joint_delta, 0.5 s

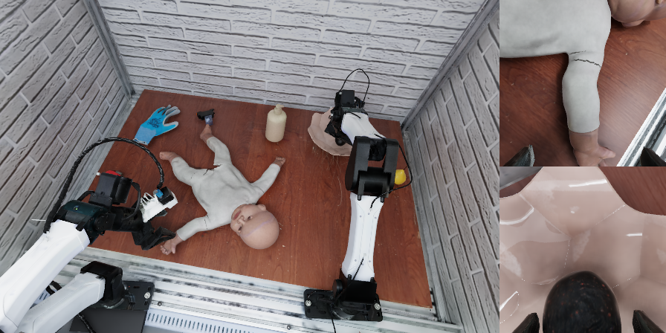R joints -3 141 115 -34 18 27, 586 -393 42, 45 -34 -83, -58 -81 2, 63. L joints -11 48 31 -48 31 38, 167 180 117, 24 -58 -78, -85 -51 11, 73. Camera -118 -47 846, 56 1 -83, 4 -100 2

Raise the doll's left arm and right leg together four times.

R528382464428475482501 L500500500500500500499
